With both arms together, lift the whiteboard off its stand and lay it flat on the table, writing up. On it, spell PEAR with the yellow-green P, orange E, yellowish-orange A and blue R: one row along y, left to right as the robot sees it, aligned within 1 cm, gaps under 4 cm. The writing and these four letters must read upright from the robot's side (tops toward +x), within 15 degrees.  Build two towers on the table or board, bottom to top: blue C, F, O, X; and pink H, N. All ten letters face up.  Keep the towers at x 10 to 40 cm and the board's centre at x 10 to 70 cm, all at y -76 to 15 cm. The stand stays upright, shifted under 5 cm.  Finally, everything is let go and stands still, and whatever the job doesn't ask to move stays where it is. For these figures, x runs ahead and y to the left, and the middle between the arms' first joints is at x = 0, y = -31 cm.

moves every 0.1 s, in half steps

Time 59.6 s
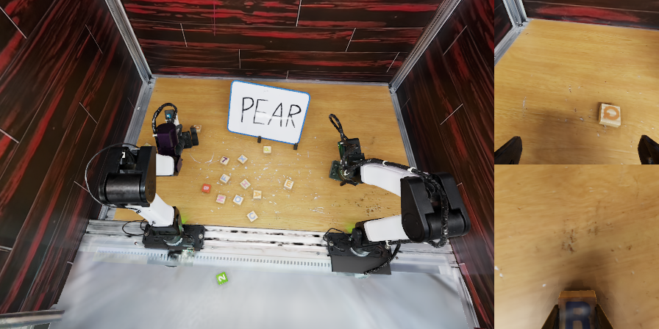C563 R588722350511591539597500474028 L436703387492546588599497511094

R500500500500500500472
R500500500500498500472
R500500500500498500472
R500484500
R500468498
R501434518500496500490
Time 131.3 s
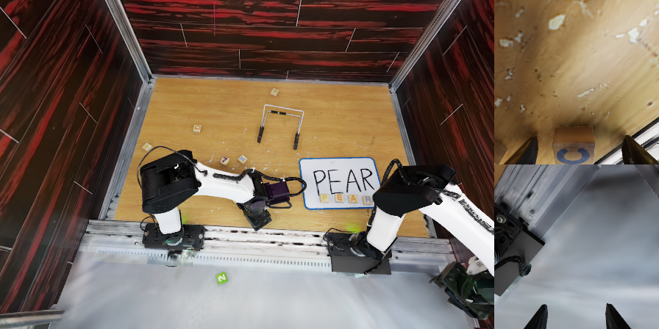C563 R624683249500600499564499423049 L506723306500600500558500419067

L498500504
L498500504
hold
hold
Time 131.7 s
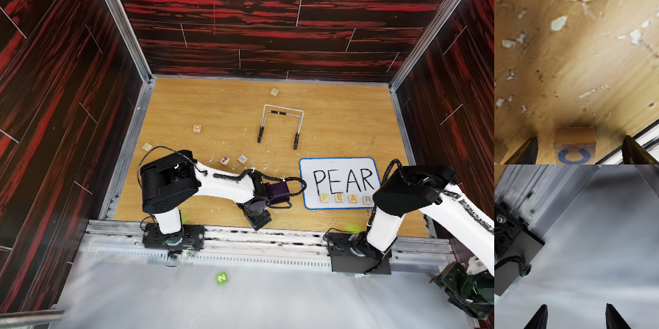C563 R624683249500600499564499423049 L506723306500600501558500419067

L500500500500500500460
L500500500500500500460
L500500500500500500460
L500500500500500500470
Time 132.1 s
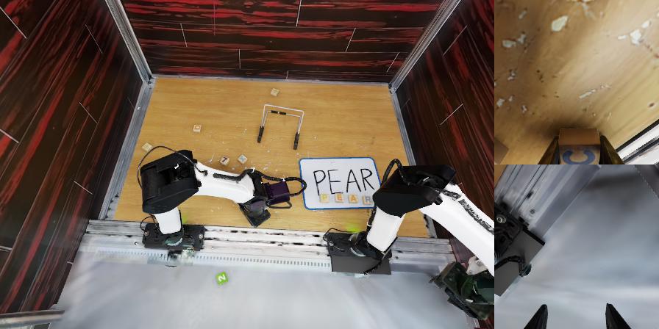C563 R624683249500600499564499423049 L506723306500600501558501419029

L500500500500500500472
L500500500500500500472
L500500500500500500472
L500484500
L500468500
L485436511
